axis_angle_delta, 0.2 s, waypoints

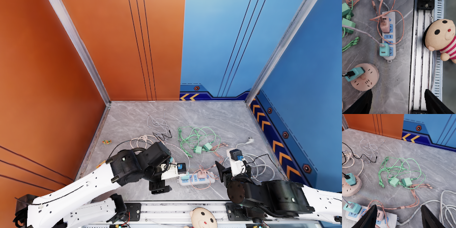R 155 -167 233, 86 22 -47, 28 -96 8, 62. L 97 69 200, 3 -49 -87, -100 -7 0, 74. Camera -57 57 793, 65 0 -76, 0 -100 0

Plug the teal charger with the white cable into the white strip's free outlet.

done
